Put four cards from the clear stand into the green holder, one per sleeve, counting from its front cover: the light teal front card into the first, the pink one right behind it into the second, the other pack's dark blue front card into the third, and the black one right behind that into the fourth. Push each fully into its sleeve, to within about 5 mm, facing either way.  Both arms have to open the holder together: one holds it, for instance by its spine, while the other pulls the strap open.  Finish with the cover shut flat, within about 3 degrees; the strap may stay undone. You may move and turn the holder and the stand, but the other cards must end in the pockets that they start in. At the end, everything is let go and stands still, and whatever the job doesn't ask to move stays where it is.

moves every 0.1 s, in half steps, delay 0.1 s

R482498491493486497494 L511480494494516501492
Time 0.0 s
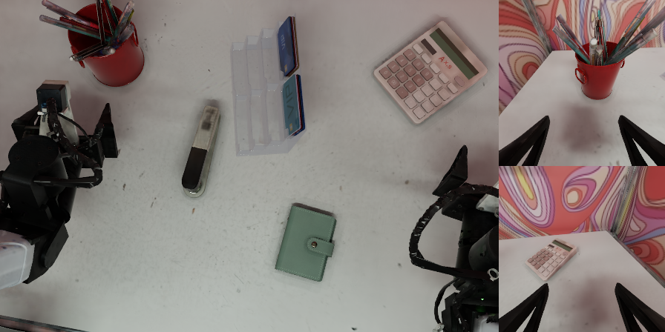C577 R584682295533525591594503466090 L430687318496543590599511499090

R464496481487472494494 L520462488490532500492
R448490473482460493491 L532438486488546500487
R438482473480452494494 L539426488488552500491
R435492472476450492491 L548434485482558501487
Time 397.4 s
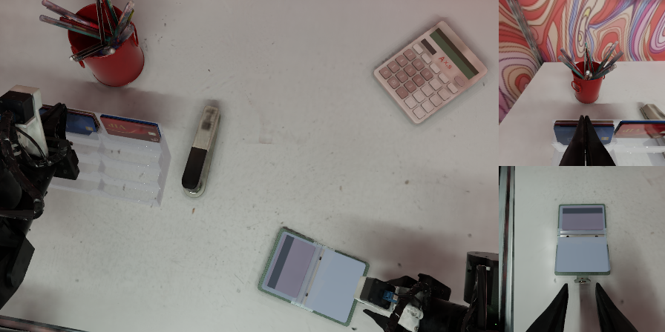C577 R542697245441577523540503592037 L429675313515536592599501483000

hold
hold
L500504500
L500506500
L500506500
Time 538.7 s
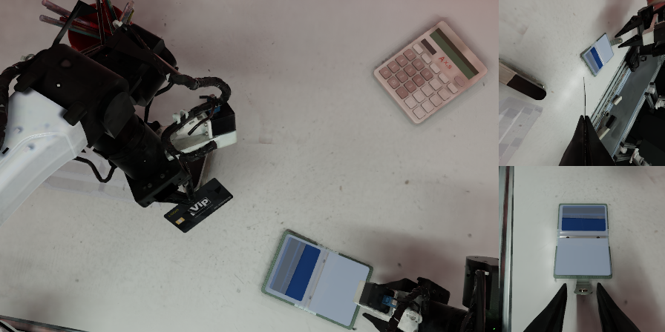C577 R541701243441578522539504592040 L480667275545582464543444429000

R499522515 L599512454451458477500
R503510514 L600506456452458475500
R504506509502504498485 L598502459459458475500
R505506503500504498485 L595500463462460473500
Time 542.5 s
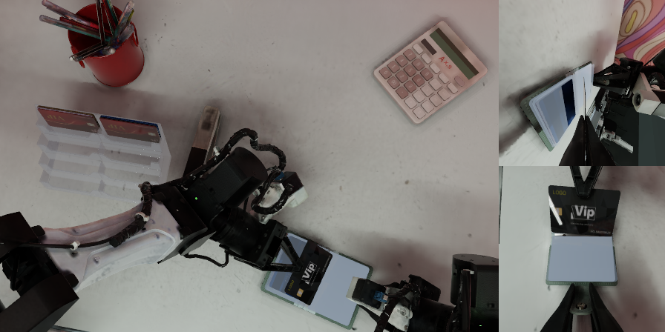C577 R541704245441577524540502591020 L515695257574552458548415479000

L515502505
L518500509
L518500509504500497500
L516502509
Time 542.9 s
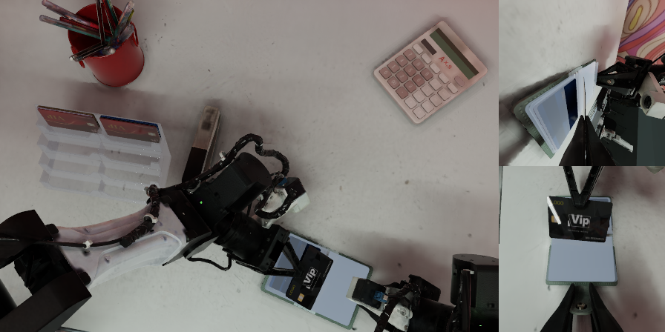C577 R541704245442578524540502591020 L515697255573552457548415479000

L514506510
L512506508
L512504508
R498498500 L512504508
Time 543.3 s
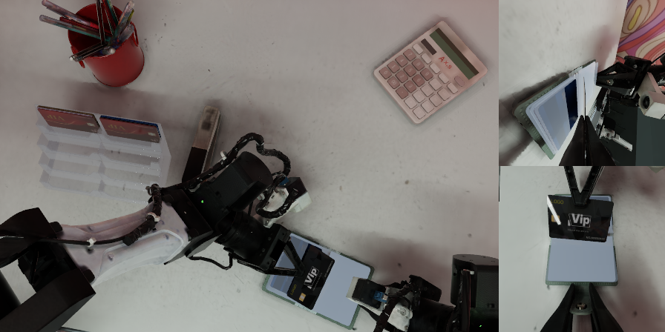C577 R541704245442578524541502591020 L516697255574552456548414479000

R498498500 L512504508
R496498501 L510504508
R496498499 L510504508
R496498501 L510504508
L510504508
L512504508
L510504508
L510504508
L510504508
L510504508
L510504508
L510504508
L506502509
L500500510
L500496510
L498492513
L498492513
L498492513
L500492510
L500492510
L500492510
L500492510
L500492508
L500492508
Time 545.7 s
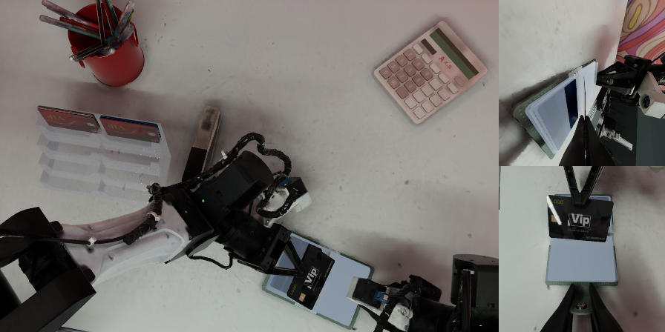C577 R541704245442578524541502591020 L516697255573552456548415479000

L502492508
L502492508
L502492508
L501492506
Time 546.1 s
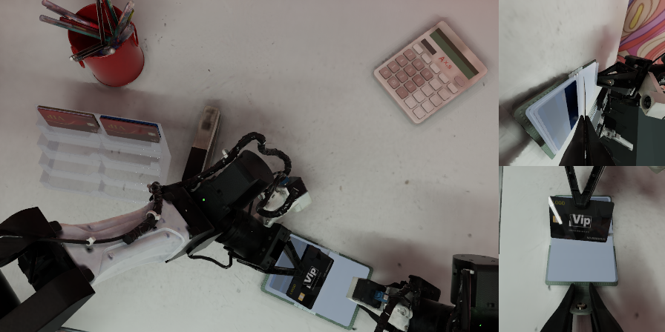C577 R541704244441578523541503591020 L516697256573552456548415478000

L503494504
L502498502
L502500502
hold
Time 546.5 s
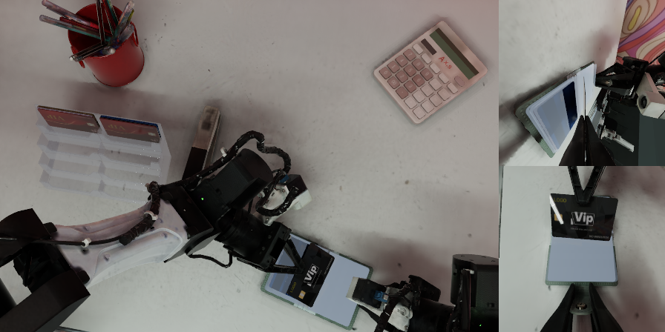C577 R541704244441577523540503591020 L516696256573553457548415478000

L504498499
L508498498
L512498498
L513498495
L511500496
L507502497
L507506495
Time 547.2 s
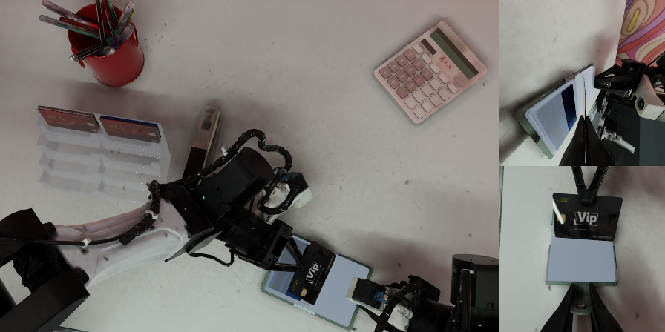C577 R541704244441577523540503591020 L516696257574553458548415477000

L507508495
L507512495
L507516495
L505518493
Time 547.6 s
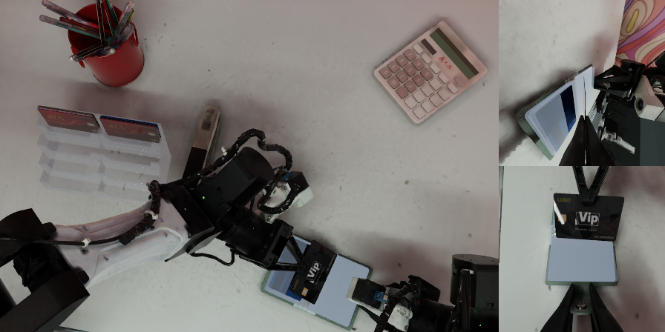C577 R541704244441577523540503591020 L517696257574553458547415477000

L505518493
L502518491
L502520491
L502520491
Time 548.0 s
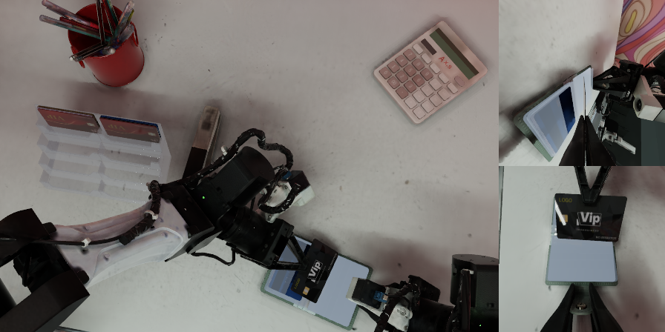C577 R540704244441577523540503591020 L517695258575552459547415476000

L502520491
L500520492
L498516492
L499508496
